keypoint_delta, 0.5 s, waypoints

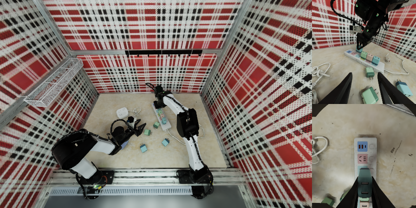R 22 699 550, -13 92 36, 94 0 34, 26. L -107 659 369, 68 10 73, 73 -17 -66, 58. Camera 796, 0 77 64, 100 1 0

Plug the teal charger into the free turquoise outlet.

R499519502528502501480502484 L500500500503499497497501503
